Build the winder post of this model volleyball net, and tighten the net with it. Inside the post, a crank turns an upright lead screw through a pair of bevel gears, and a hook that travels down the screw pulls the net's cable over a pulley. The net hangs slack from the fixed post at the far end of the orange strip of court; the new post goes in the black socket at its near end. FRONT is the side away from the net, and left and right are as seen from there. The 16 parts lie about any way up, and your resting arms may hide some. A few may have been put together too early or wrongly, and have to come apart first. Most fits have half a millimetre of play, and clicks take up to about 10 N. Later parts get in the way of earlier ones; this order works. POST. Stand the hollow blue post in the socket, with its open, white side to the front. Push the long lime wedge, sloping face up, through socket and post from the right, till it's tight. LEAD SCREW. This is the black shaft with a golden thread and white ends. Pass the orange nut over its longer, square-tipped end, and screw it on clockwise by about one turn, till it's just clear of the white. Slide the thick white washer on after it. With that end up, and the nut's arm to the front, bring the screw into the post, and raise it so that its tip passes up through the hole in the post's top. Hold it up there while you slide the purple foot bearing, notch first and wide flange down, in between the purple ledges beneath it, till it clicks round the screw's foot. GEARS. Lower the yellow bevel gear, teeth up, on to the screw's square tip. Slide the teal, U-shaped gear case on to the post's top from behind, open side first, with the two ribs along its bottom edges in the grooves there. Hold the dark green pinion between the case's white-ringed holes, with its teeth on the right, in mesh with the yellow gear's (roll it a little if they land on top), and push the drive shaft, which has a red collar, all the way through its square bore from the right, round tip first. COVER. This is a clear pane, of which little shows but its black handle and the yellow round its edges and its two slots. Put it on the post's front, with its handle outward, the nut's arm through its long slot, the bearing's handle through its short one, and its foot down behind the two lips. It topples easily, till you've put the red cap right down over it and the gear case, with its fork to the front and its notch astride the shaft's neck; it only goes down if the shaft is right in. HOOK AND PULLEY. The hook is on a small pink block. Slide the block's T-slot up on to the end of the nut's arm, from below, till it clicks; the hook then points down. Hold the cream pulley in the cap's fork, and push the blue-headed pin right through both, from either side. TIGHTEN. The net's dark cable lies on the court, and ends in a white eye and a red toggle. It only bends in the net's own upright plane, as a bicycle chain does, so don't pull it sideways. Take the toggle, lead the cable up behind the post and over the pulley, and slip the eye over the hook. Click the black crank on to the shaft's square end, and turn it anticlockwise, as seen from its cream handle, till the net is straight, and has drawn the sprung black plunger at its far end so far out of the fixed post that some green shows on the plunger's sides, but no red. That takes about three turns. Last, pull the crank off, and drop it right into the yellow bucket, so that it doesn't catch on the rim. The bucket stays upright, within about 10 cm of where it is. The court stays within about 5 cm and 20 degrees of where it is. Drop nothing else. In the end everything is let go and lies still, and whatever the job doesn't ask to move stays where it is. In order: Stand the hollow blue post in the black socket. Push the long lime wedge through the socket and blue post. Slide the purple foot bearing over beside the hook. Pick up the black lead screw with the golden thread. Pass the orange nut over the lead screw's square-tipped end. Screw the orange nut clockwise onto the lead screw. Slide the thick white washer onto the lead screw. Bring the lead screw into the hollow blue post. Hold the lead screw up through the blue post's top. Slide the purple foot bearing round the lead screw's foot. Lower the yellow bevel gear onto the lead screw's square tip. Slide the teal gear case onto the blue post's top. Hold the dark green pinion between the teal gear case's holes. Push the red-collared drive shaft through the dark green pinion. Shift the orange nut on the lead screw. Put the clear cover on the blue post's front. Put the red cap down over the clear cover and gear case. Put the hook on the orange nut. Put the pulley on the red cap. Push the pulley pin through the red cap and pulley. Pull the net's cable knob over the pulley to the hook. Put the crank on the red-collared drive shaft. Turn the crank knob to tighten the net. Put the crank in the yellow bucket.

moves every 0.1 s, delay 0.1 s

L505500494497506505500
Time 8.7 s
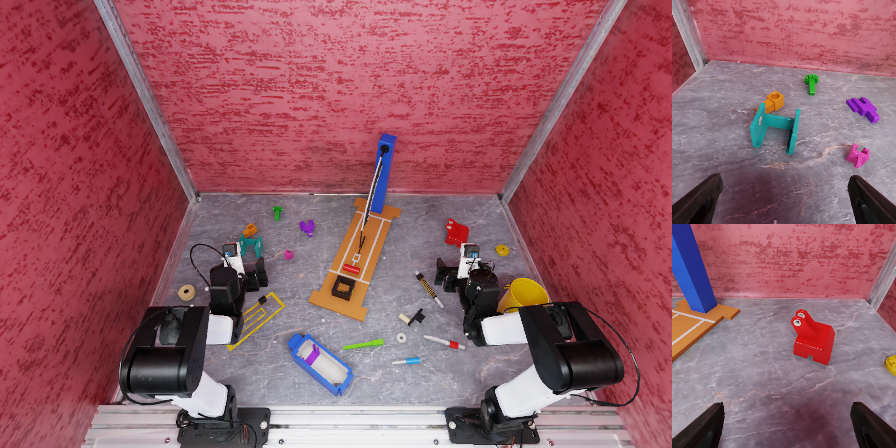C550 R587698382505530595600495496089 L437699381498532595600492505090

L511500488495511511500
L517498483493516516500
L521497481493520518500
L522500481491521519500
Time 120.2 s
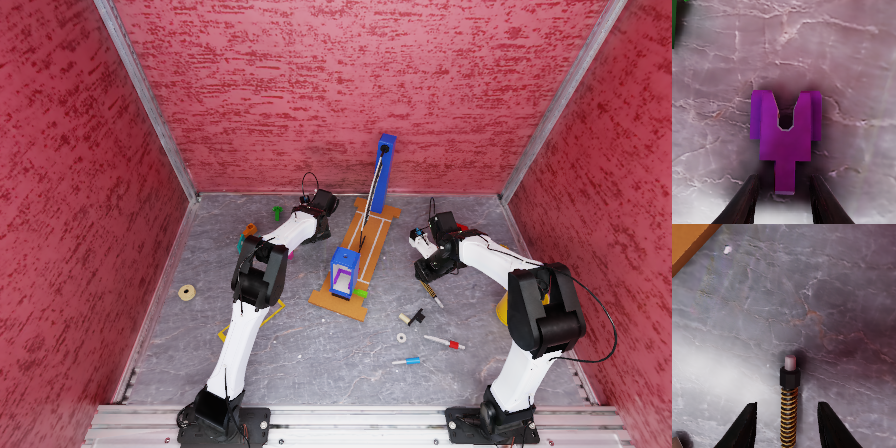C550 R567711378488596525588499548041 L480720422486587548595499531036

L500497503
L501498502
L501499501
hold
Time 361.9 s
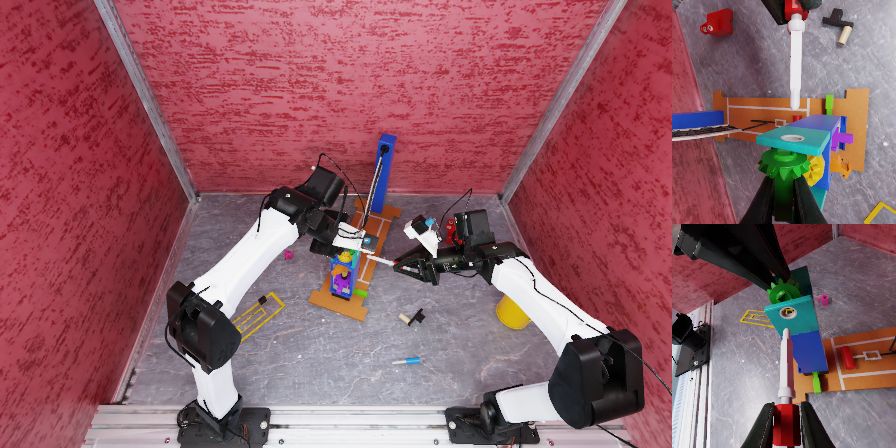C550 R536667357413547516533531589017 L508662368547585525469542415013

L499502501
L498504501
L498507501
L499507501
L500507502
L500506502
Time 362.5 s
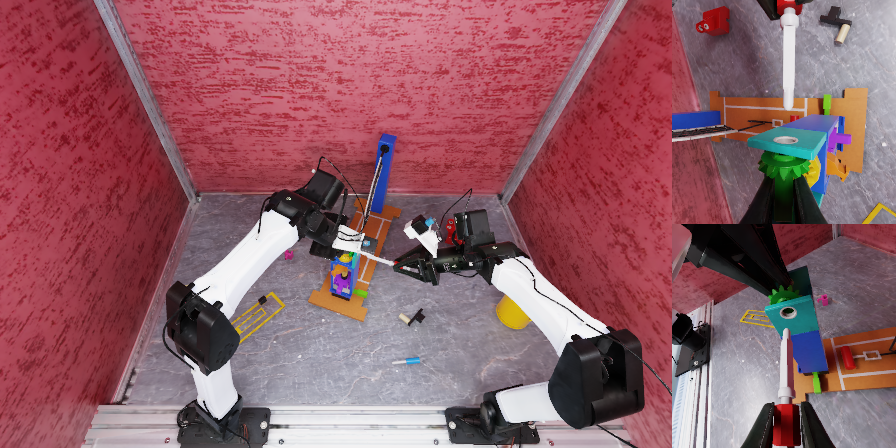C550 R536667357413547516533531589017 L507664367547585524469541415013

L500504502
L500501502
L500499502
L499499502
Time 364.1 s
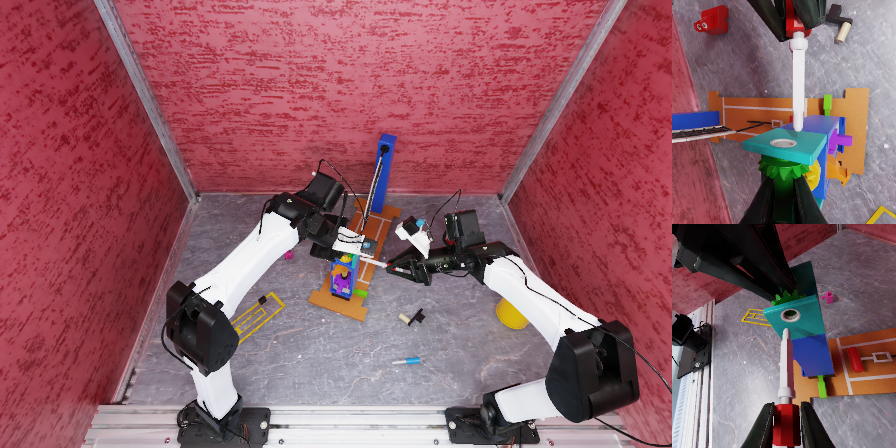C550 R532670358413548513532534589017 L508665368547585524469542415013

R496490509504501501490
R498489509505501501490
R498488508505501501490
R498489508505500501490
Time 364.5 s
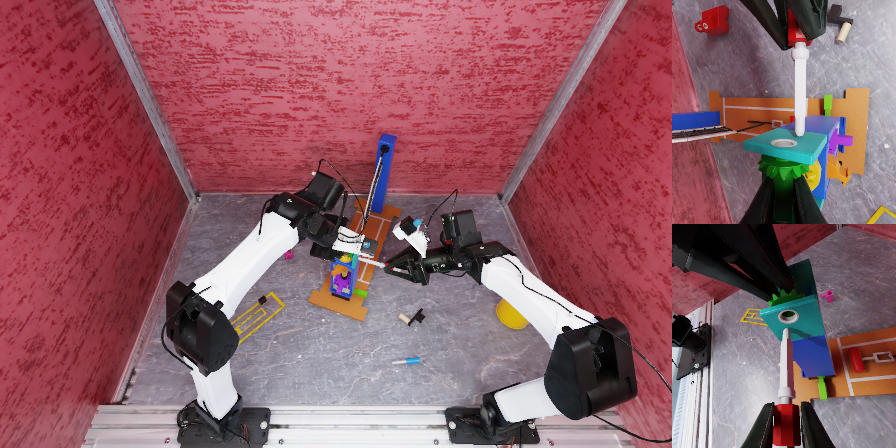C550 R531670358414548513533534588017 L508665368547585525469542415013

R498489508505500501490
R498491506505500501490
R499495504503500501490
R499496503
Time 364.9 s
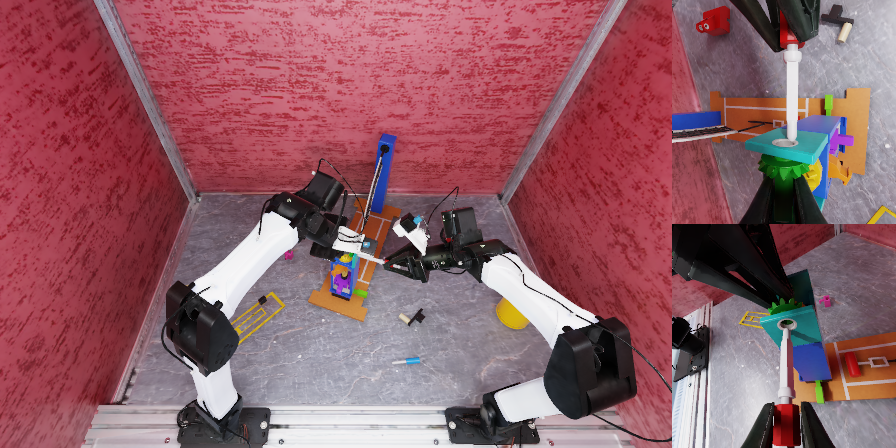C550 R531668359413548515533532589017 L508665368547585525469542415013

R499496503
R499496503
R499496503
R499496502
R499497502
R499497502
R499497502
R499497502
R499497502
R499497502
R499497502
R500497502
R500497502
R500497502
hold
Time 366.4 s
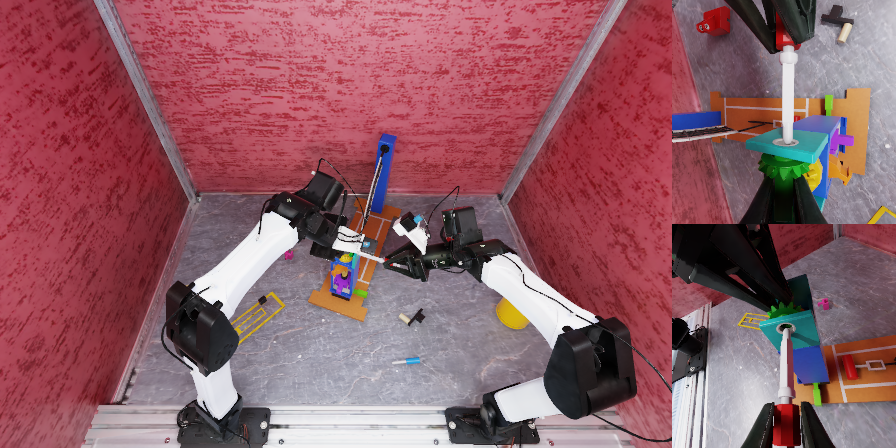C550 R531667360413547516533530590017 L508665368547585525469542415012

R501504496497500499490
R501504496497500499490
R500503497497500499490
R499502498497500499490
R499502498
R499502497
R500502497
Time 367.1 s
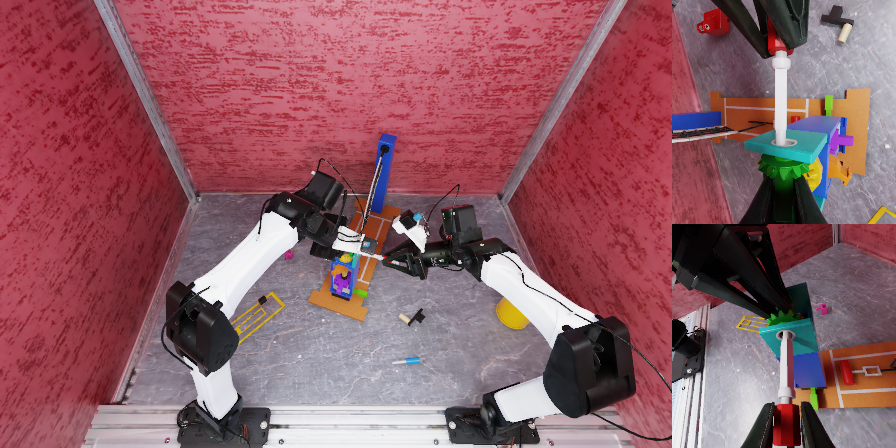C550 R530666361413546516532528590017 L508665368547585525469542415013

R501503497
R501503497
R501503497
R501503497
R501503498
R501503498
R501503498
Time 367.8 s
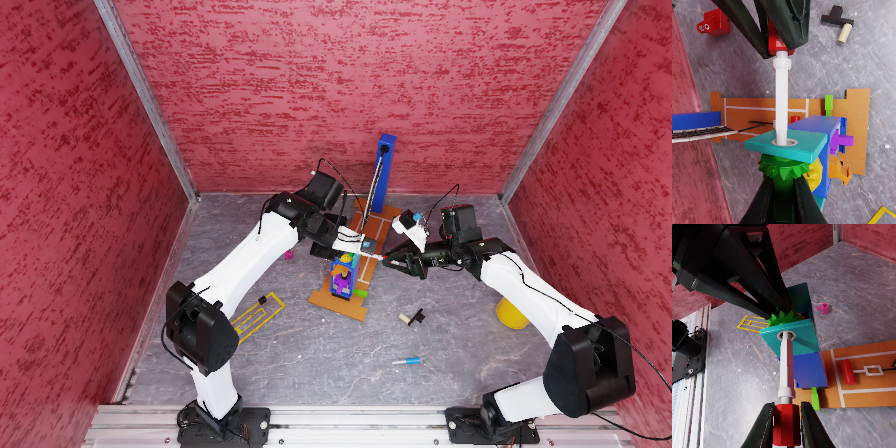C550 R530666361413546516532530590017 L508665368547585525469542415013

R501503498
R501502499
R501502499
hold
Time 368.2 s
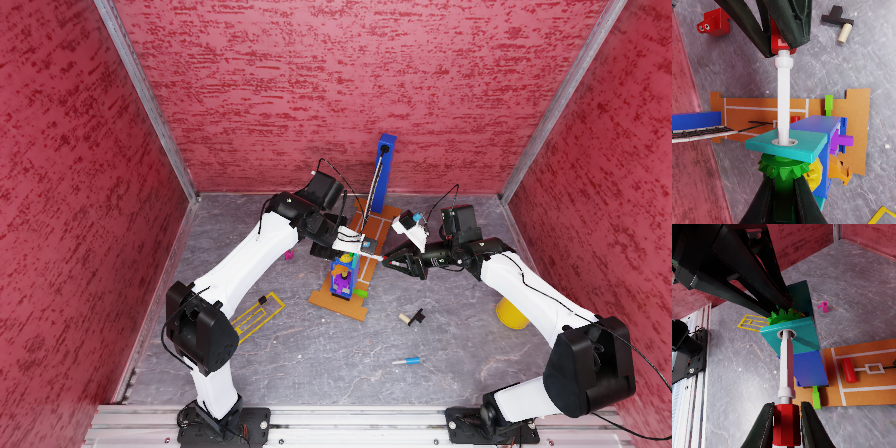C550 R530667361413547516533530590017 L508665368547585525469542415013

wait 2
R497501501
R494500502
R491500503
R490500505
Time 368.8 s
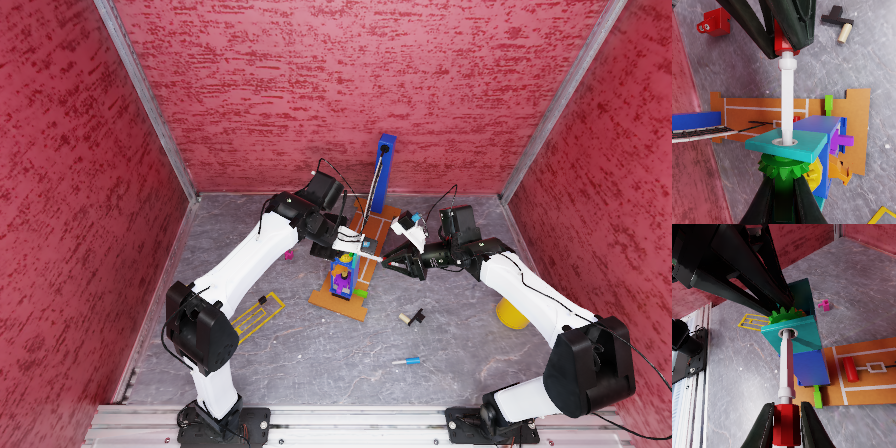C550 R529667360413548515533531589017 L508665368547585525469542415013

R489499507
R487500507
R486500507
R485501508
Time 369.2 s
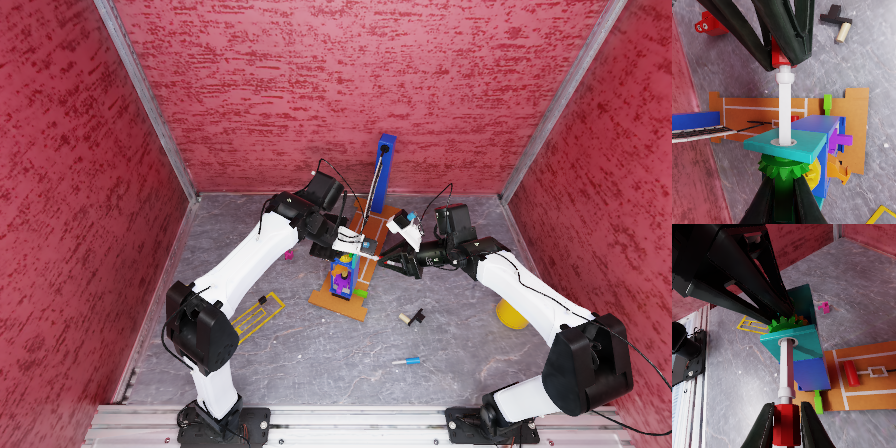C550 R526667361414548516533530589017 L507665368547585524468542415013

R485501508501500501490
R484501508
R484501508502500501490
R484501508
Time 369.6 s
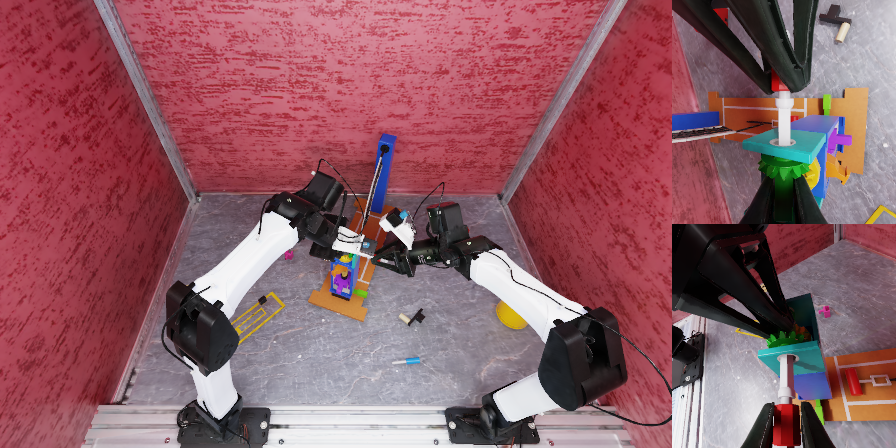C550 R522667363414548516533530590017 L507665368547585524468542415013

R488501507
R490500506
R490500506
R489500506
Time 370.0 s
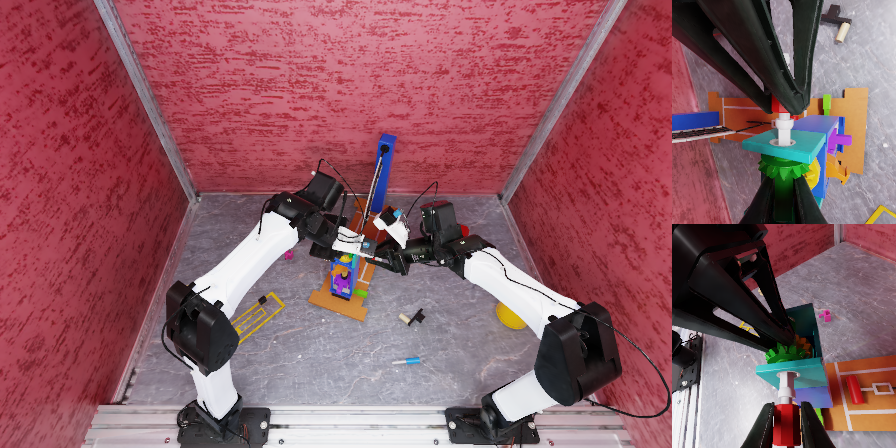C550 R520667364414548517533529590017 L507665368547585524468542415013

R488500506
R487501506
R489501506
R489501506
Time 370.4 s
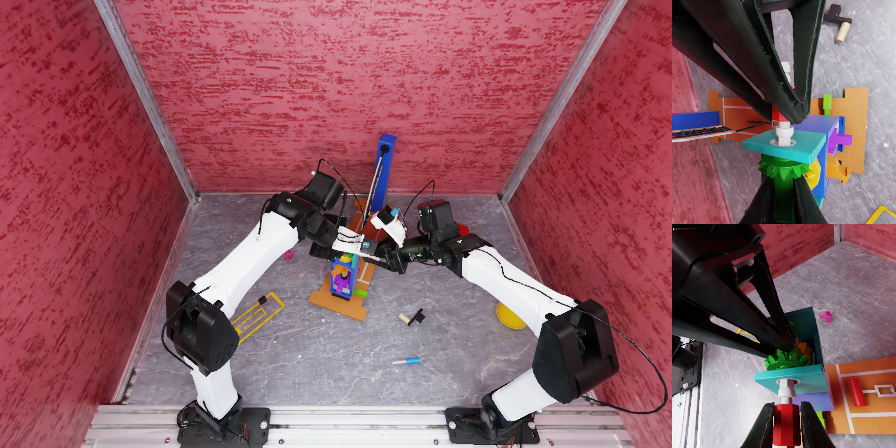C550 R519667364414548516534530589017 L507665368547585524468542415013

R490501506503499501490
R490500506503499501490
R491501506503499501490
R492501505
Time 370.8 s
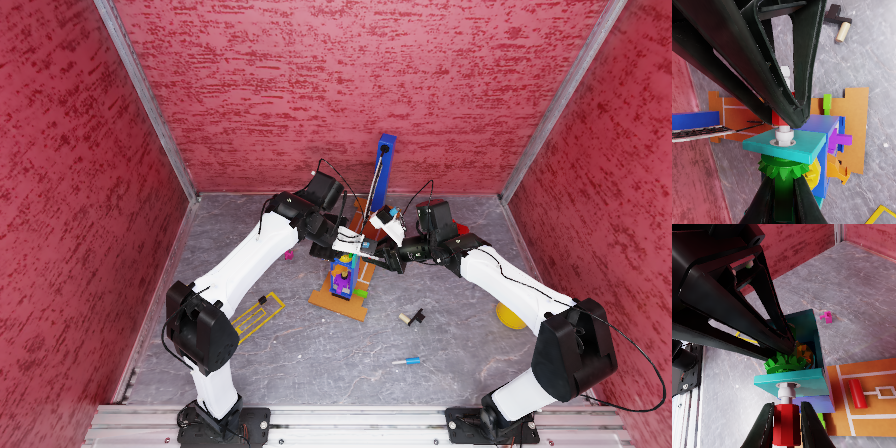C550 R517667365413547516533530589017 L507665368547585524468542415013

R494500504
hold
hold
hold
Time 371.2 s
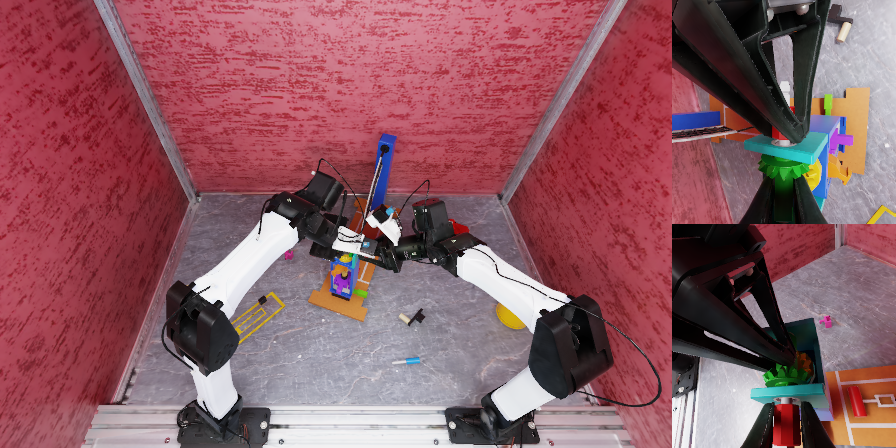C550 R516667365413547517533529590017 L508665368547585524469542415013

R498501501 L500500500500501500514
R496501502 L500500500500501500505
R495500502
R493500503 L499502497
R493500503 L496494496
